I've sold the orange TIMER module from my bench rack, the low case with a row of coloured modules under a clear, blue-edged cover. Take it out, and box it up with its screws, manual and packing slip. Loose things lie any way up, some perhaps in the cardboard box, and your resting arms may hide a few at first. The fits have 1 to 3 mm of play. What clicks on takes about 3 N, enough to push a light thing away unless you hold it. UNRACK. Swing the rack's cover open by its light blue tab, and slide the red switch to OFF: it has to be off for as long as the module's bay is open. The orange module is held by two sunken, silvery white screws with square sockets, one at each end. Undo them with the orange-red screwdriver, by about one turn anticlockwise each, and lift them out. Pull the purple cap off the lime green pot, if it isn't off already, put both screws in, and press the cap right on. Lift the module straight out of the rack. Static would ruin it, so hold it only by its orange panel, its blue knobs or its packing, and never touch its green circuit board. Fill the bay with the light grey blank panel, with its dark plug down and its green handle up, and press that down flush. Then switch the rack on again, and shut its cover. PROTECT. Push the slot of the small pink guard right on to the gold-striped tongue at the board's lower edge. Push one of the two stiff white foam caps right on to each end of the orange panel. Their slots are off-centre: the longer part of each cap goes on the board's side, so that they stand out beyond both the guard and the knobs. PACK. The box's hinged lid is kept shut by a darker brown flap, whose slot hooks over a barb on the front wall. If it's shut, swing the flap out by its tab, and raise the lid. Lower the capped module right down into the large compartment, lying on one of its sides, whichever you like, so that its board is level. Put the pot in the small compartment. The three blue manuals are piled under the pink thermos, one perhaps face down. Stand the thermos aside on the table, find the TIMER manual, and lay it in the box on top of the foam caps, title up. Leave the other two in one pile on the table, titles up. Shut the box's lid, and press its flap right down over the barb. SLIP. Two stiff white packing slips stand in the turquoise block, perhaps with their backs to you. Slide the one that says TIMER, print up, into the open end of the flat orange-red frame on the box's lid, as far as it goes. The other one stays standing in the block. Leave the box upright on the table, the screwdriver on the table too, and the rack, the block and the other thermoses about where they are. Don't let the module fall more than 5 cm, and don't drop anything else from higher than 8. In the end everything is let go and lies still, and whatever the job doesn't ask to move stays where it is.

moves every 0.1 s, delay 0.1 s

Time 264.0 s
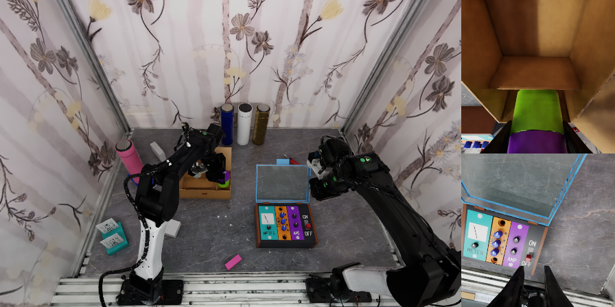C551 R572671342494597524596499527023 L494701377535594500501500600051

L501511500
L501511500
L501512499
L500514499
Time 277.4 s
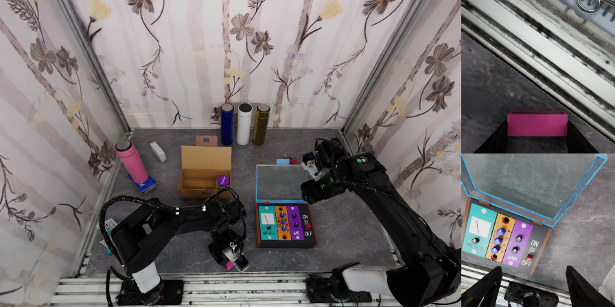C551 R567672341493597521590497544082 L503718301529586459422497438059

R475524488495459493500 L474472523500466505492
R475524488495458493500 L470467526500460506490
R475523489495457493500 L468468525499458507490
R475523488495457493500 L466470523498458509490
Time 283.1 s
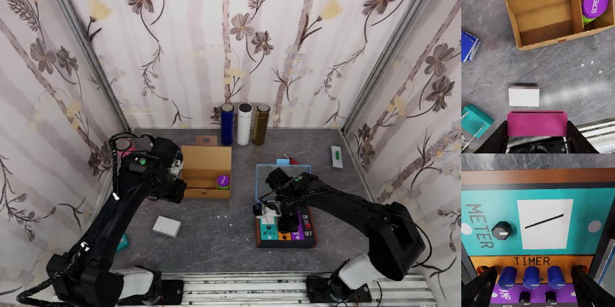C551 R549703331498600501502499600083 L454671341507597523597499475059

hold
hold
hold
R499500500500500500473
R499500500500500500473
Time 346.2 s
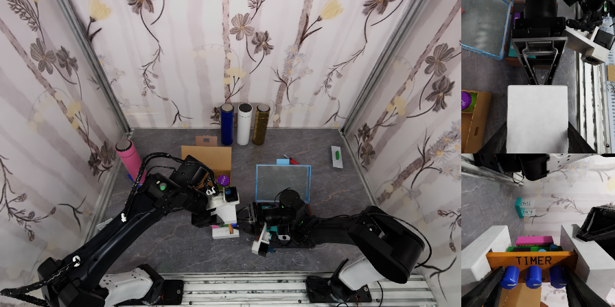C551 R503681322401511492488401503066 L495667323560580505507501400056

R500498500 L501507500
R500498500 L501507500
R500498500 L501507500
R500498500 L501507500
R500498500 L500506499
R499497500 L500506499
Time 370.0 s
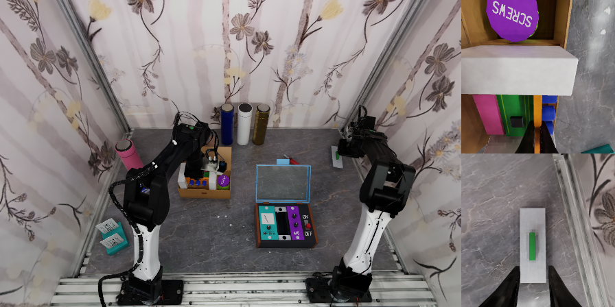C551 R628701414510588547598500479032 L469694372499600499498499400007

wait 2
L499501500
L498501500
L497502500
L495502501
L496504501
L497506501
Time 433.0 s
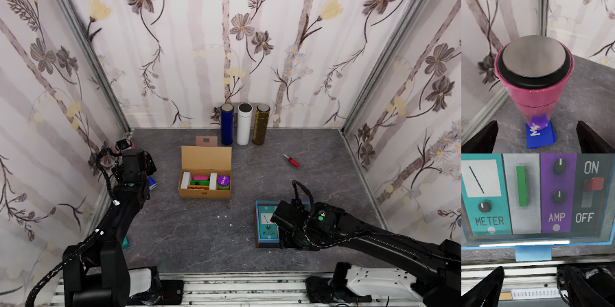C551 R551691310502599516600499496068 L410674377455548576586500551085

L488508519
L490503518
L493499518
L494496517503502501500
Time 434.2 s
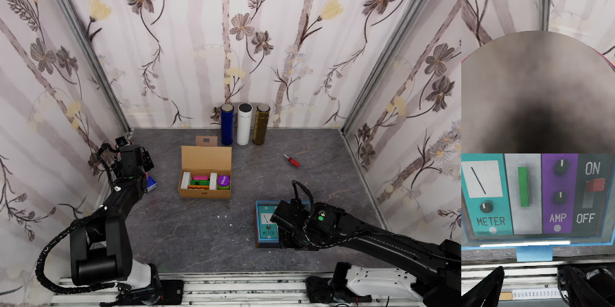C551 R551691310501599516600499496068 L404680385456549575586500551085

L498496507
L498496506
L498496506
L498496506
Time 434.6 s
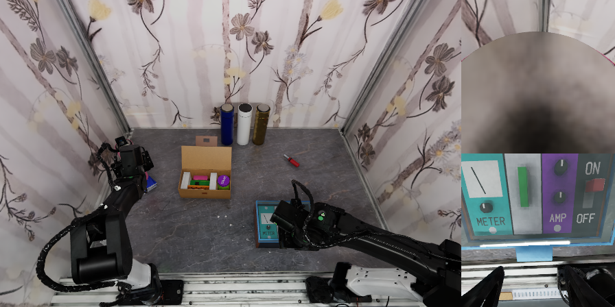C551 R551691310501599516600499496068 L404680385456549575586500550085

L498497505
L499498503
hold
hold
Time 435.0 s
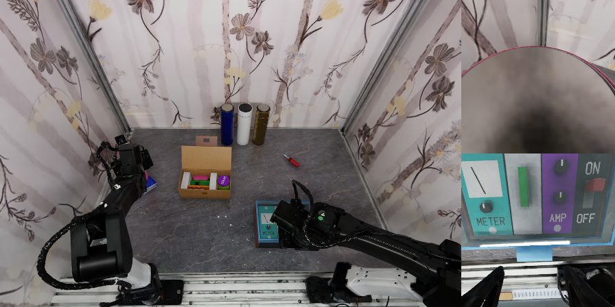C551 R551691310501599516600499496068 L404679387456548576587500550085

hold
R511492509503496500500 L500500500500500500469
R521483518506493500500 L500500500500500500469
R533472528510489501500 L500495500500499500483
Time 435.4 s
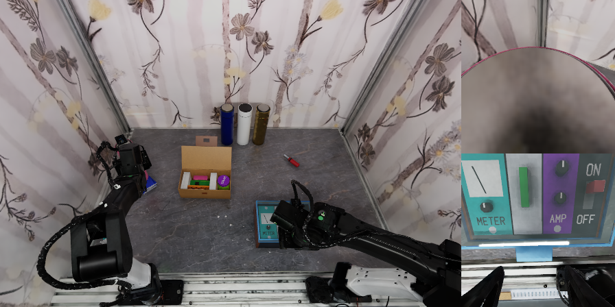C551 R552691311501599517600499498068 L404679387456548576587500550067

R541464533513485501500 L500490500500500500492
R546462535515480499500 L496484509499501500492
R546463534515477498500 L493477519500503500492
R539468529513476497500 L487475534502506500490
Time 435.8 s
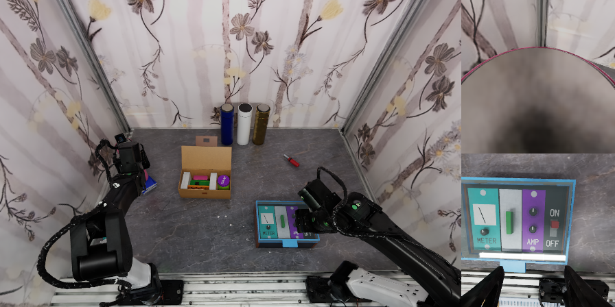C551 R565679323496595530600503504068 L403678388457550575587501549063

R531471525511476498500 L484477542503508500490
R514482515507479499500 L480484553502511500490
R501490507505483500500 L479489560501514500490
R493497502503488501500 L479494566502516501490
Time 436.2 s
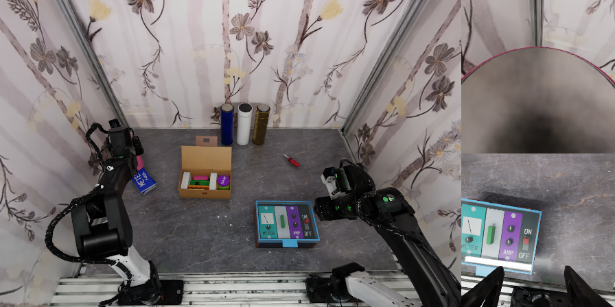C551 R577671330493592538598499520068 L394674405464550578591500542063

R494498502502493502500 L480498566502517501490
R495498502502496502500 L488506552502515501490
R496498502502498502500 L494512538502512501490
R497498502 L502510519502508500490
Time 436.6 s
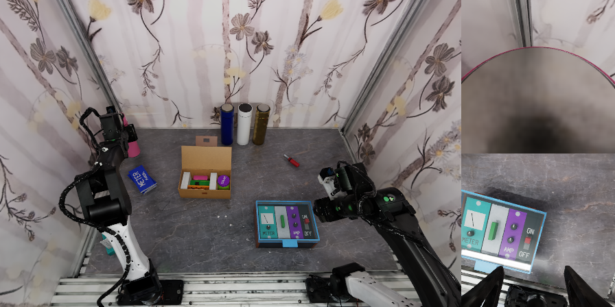C551 R576671330491592538597499526068 L387678422472551582595500532063

R498498502 L504504511504505501490
L503492507506503501490
L502485506507502502490
L501485505506502502490
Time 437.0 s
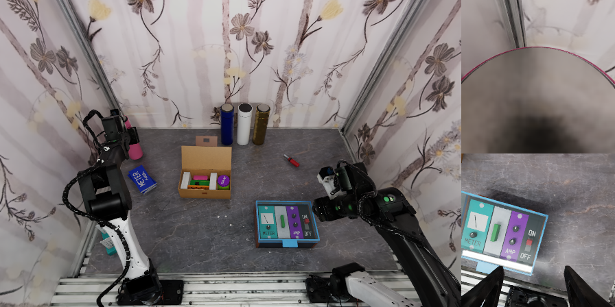C551 R575671331490591539596500527068 L387684425477553581596500528063

L501487504505501502490
L501488504505501501490
L500488504505501501490
L501489503505501501490
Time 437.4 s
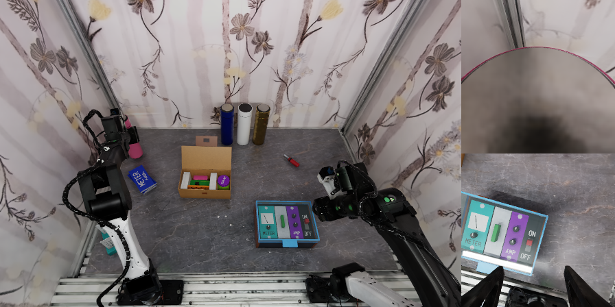C551 R575671331489591540596500527068 L388683426477551583596500527063

L501491502503501501490
L501494500
L500495499
L500496499
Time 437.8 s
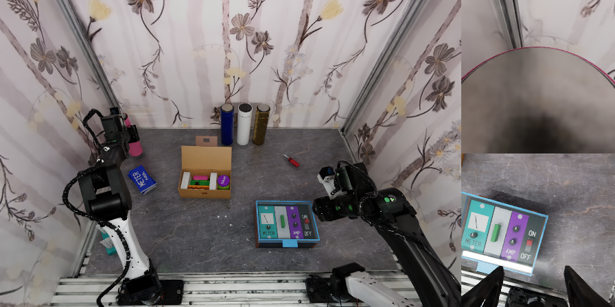C551 R575671331489591540597500526068 L388682426478549584597500526063

L500496499
L500496499
L500497499
L500497499
L500497499
L500497499
L500497499
L500497499
L501497499
L500497499
L500497499
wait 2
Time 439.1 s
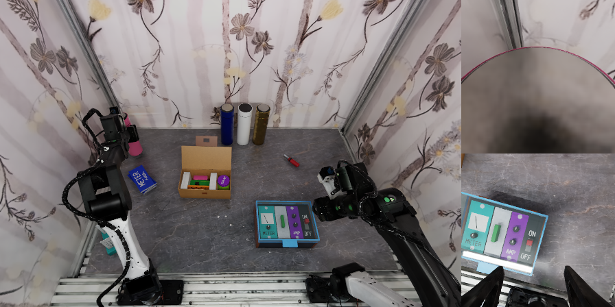C551 R575671331489591540597500526068 L388680426477549584597500526063

hold
L501502500
L500504500
L500506500
L500510500
L500512500
L500512501
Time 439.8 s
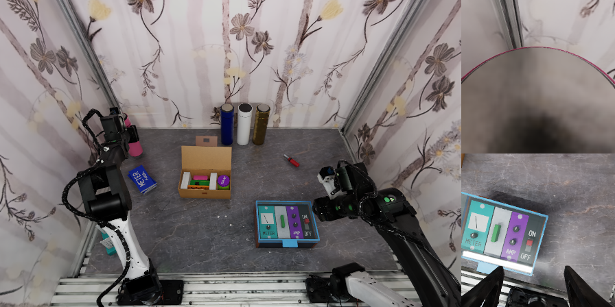C551 R575671331489591540597500526068 L388682426478550584597500526063

L499509503
L499508504
L499509504
L499509504
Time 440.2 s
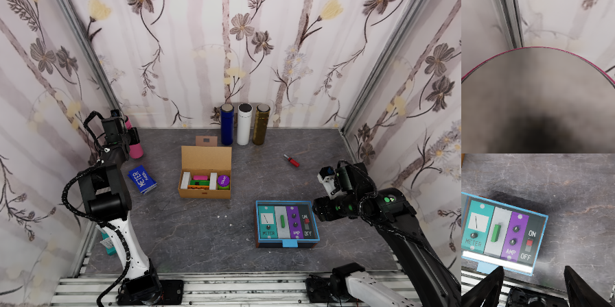C551 R575671331489591540597500526068 L388684425478550584597500526063

L499508504
L499506504
L499506504
L499507504
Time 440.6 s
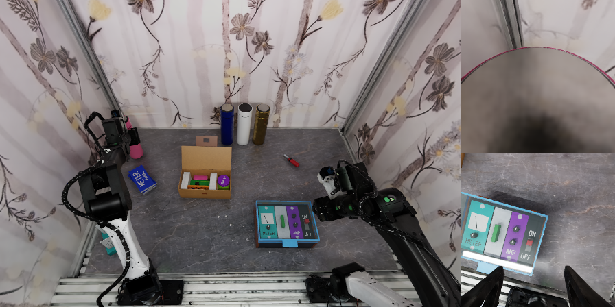C551 R575671331489591540597500526068 L388684425478550584597500526063

L499507504
L499508504
L499509503
L499511502
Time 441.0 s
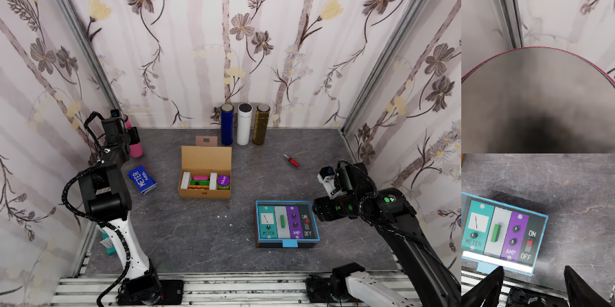C551 R575671331489591540597500526068 L388683426477547585597500526063

L500512501
L500510500
L500506500
hold
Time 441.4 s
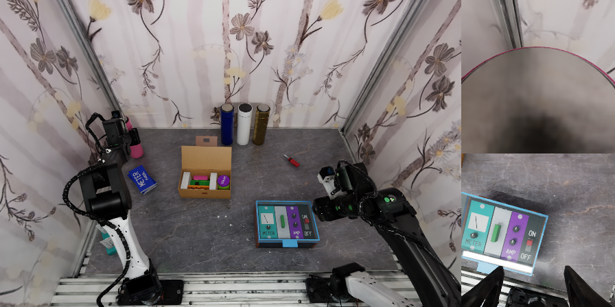C551 R575671331489591540597500526068 L388685426477549584597500526063

hold
hold
L500500499500499500529
L500501500500500500529
L501502499499500500520
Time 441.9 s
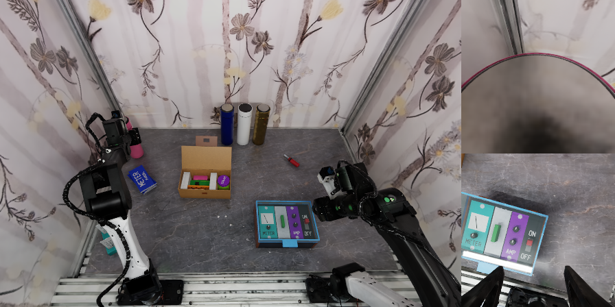C551 R575671331489591540597500526068 L388684427477547585597500526090

L502505497
L502506497
L501506497
L503503491
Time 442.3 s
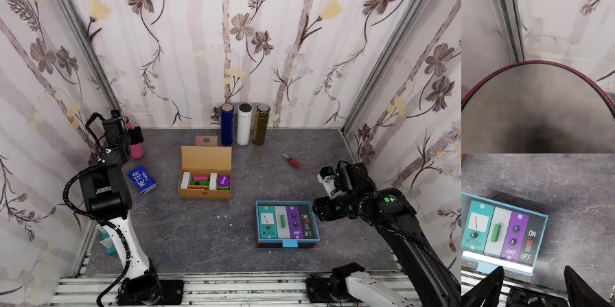C551 R575671331489591540597500526068 L387684427477546586597500526091

L504499485
L508491473
L510477464
L513470458497497498495
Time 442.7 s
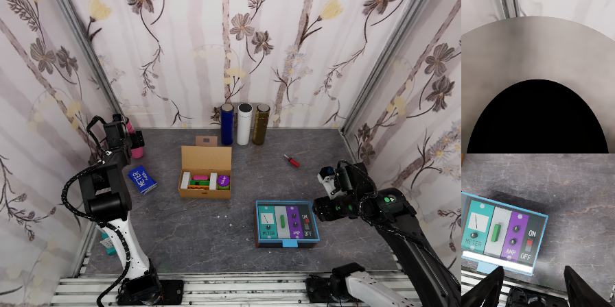C551 R575671331489591539597500526068 L389687422478551583597500526091

L514472458494495496495
L518487455484490491500
L521506450474485486500
L526524446467482482500
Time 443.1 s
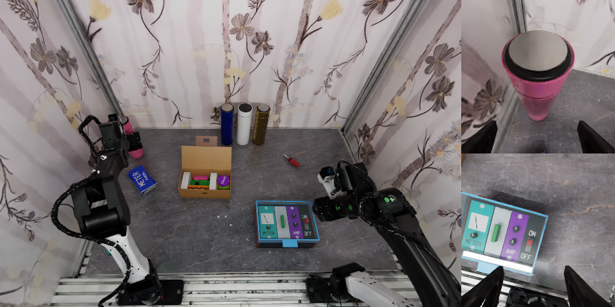C551 R575671331489591539597500526068 L394680408476560576595498532087

L528530444464480481500
L526535439463478481500
L525539436461478482500
L522544440463479483500
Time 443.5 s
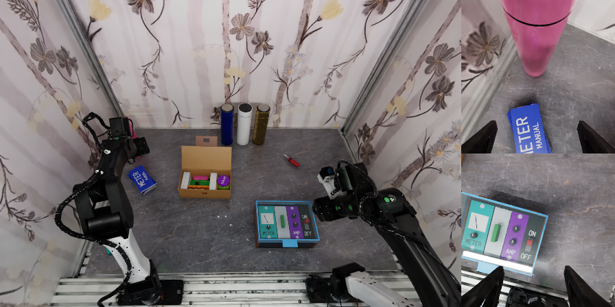C551 R575671331489591539597500526068 L403686396478584550588494547087

L521548444465481485500
L515535457474486489500
L509518471484490494500
L504504484492494498500
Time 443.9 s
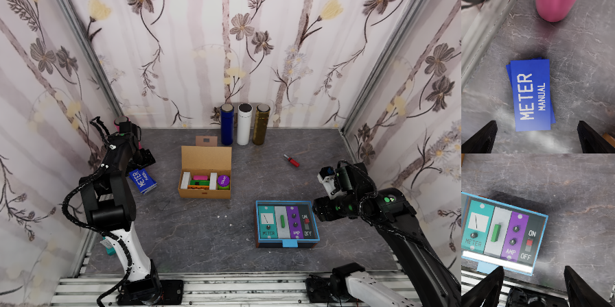C551 R575671331489591539597500526068 L407698385484596525581498558087

L502499491496496499500
L501499494497497500500
L501499495497497500500
L501499496498498500500
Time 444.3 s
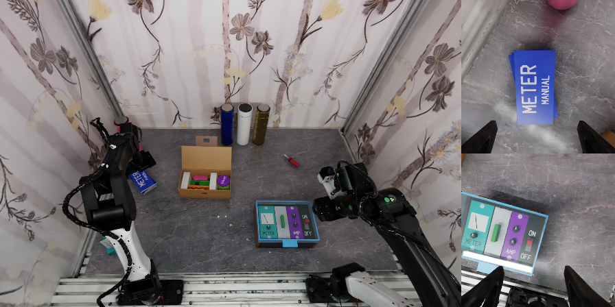C551 R575671331489591539597500526068 L408698383485597521579499561087

L501500496
L500502497
L500502498
hold
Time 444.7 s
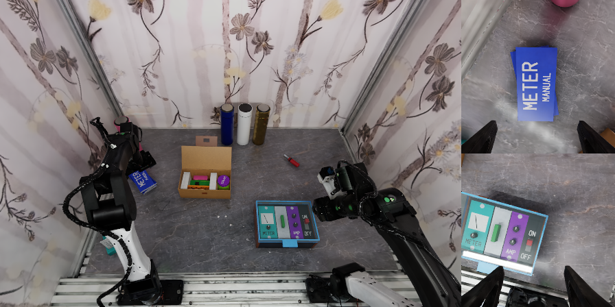C551 R575671331489591539597500526068 L408698382485597520578500562087

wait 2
L499505501
L497509503
L494516505
L492524507
L492529508
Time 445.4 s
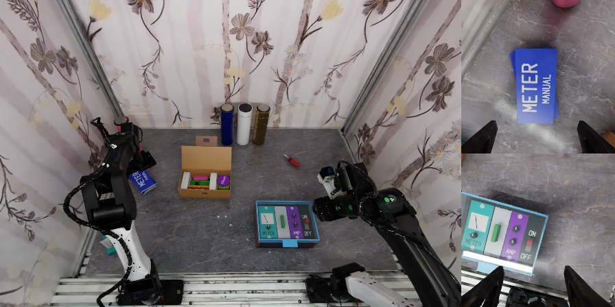C551 R575671331489591539597500526068 L408699383485597520578500562087

L493529507
L493522506
L492517505
L492515505
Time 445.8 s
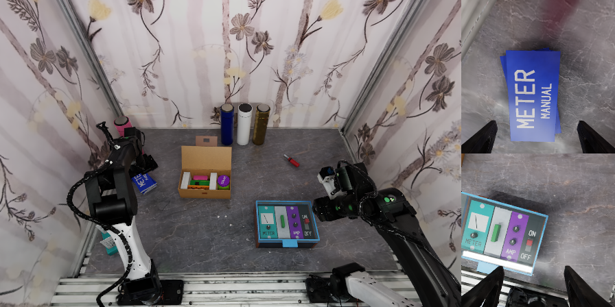C551 R575671331489591539597500526068 L407707384485597519578500562087

L492516504
L493517502
L494515501
L494513501
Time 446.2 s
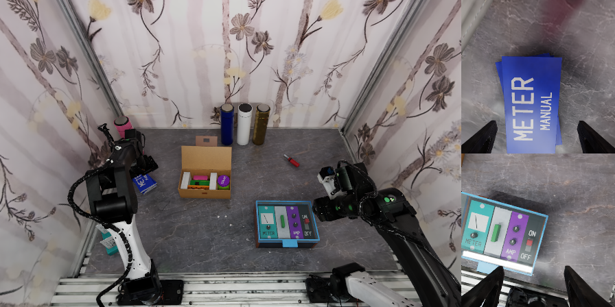C551 R575671331489591539597500526068 L406710385485597519578500562087

L493513501
L493514501
L494512500
L495509499
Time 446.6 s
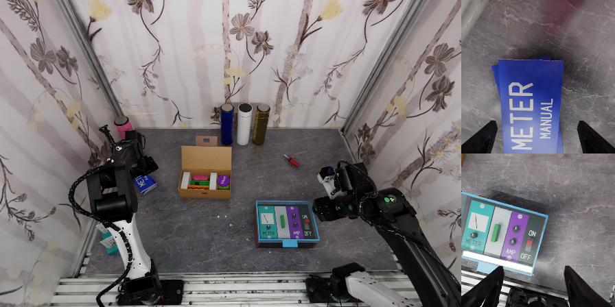C551 R575671331489591539597500526068 L406713386485597520578500563087

L495507499
L495506498
L496506498
L496506498
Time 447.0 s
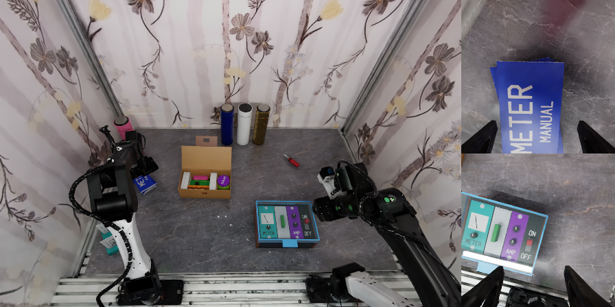C551 R575671331489591539597500526068 L406713386485597520578499562087

L496505498
L498504499
L499502500
hold
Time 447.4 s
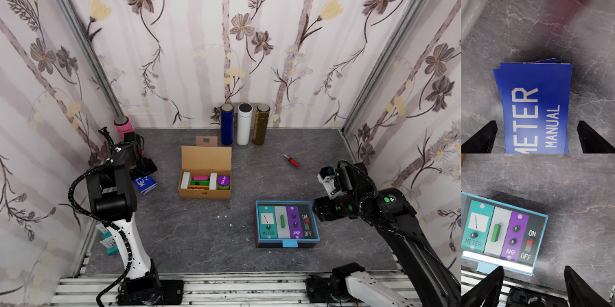C551 R575671331489591539597500526068 L404714386485597520578500562087

hold
hold
hold
L501500500500501500471
L501499500500501500471
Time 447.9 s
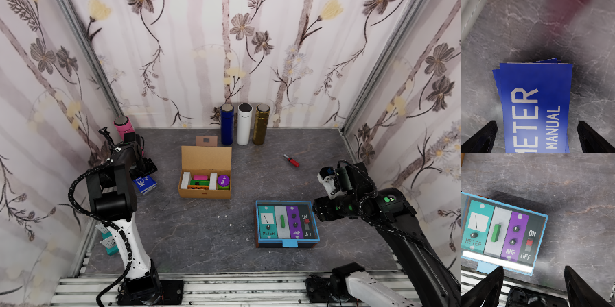C551 R575671331489591539597500526068 L404714386485597519579500562074

L501499500500500500484
L501500500500500499495
L501500500500500499495
L501500500500500499495
L501494500500500500505
L501488500
L508482490
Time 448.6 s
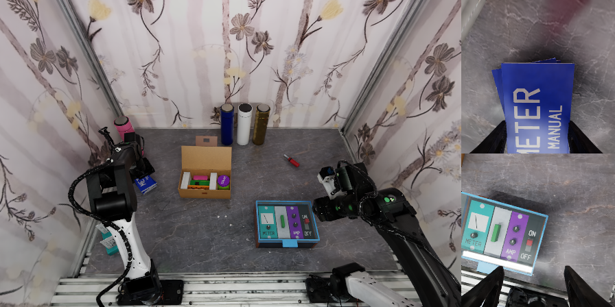C551 R575671331489591539597500526068 L405714386485597519579500561063

L516476481
L527473467
L534471459501498500500
L543471453503497501500
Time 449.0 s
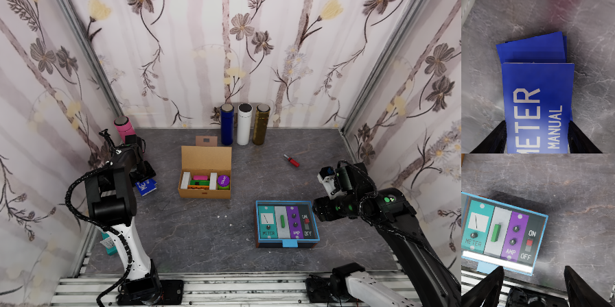C551 R575671331489591539597500526068 L411712376486598516580501560063

L545475448504496501500
L547481442504495502500
L546485442504494502500
L545491442504493502500
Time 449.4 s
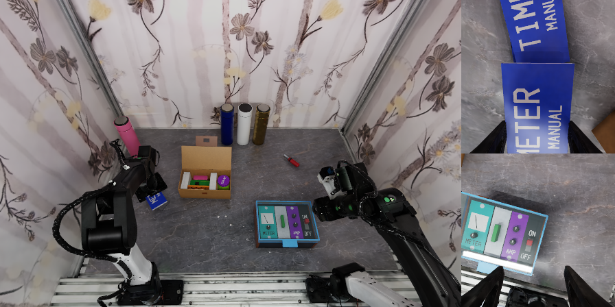C551 R575671331489591539597500526068 L425708360487598517580500560063

L544496441503493502500
L534504450503492502500
L524511460503491502500
L509513479503491502500
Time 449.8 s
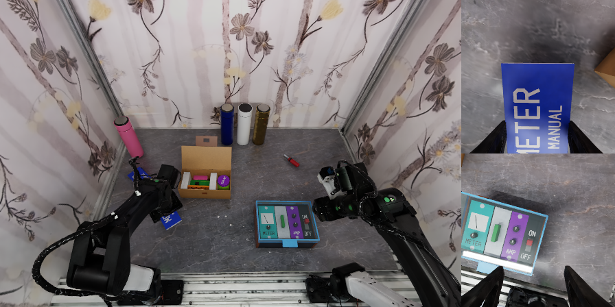C551 R575671331489591539597500526068 L441709342487598518581500559063

L501512493503492502500
L497503504505494502500
L497499506505496502500
L497498503504497503500
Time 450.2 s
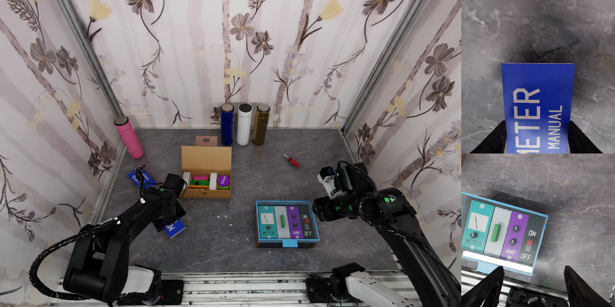C551 R575671331489591539597500526068 L443713337486598517577500563063

L497498501503498503500
L497498500502498503500
L497498500502498502500
L498498500
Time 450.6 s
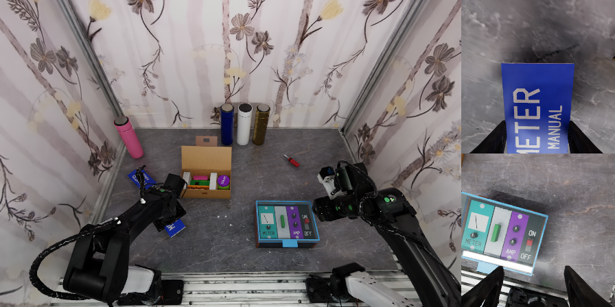C551 R575671331489591539597500526068 L443713338485597518576500564063

L498498500
L499497501
L500497501
L500498501
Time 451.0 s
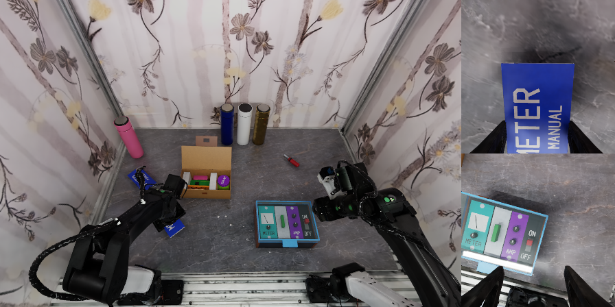C551 R575671331489591539597500526068 L442713338483597519576500565063

hold
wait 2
L501505500499501500500
L501508499
L501511499
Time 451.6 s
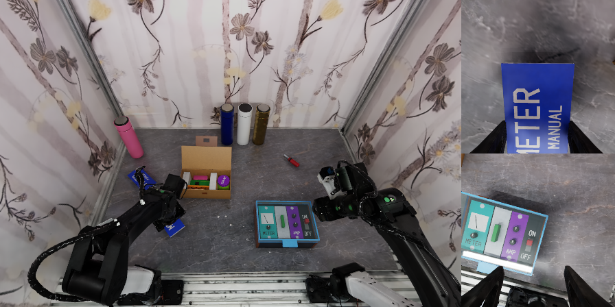C551 R575671331489591539597500526068 L442713338483597520576500565063

L501513499498501499500
L501514500
L501514500
L501514499
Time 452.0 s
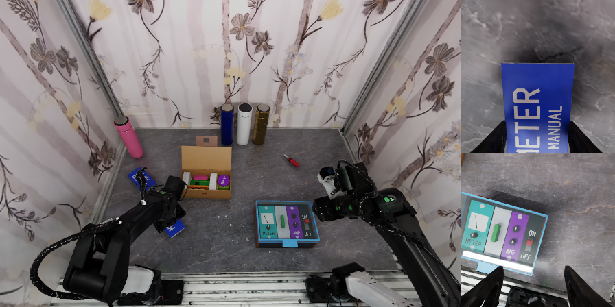C551 R575671331489591539597500526068 L442716338484597520576500565063

L501511500
L501508500
L501506500
L501506499
